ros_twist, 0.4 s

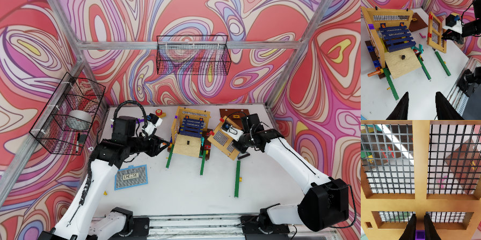R 335 -214 171, 48 13 -87, 71 -63 30, 12. L 255 127 303, 42 -72 -56, -64 -67 38, 34. Camera -119 63 905, 63 -1 -77, -2 -100 -1

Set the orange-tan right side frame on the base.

right_twist: {linear: {x: -0.016, y: 0.104, z: 0.029}, angular: {x: 0.01, y: -0.29, z: 0.35}}
right_gripper: {position: 0.000}
left_twist: {linear: {x: 0.000, y: 0.000, z: 0.000}, angular: {x: 0.00, y: 0.00, z: 0.00}}
left_gripper: {position: 0.034}
